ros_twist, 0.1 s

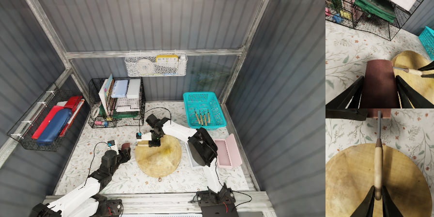R 309 37 75, -5 44 -90, 100 -1 -6, 14. L 283 202 84, 83 -19 -53, 0 -94 34, 66. Camera -100 -36 899, 65 -3 -76, -8 -100 -3

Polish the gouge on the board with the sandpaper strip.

right_twist: {linear: {x: -0.004, y: -0.001, z: 0.000}, angular: {x: 0.00, y: 0.00, z: 0.00}}
right_gripper: {position: 0.000}
left_twist: {linear: {x: -0.014, y: 0.024, z: -0.009}, angular: {x: 0.02, y: 0.09, z: -0.06}}
left_gripper: {position: 0.050}
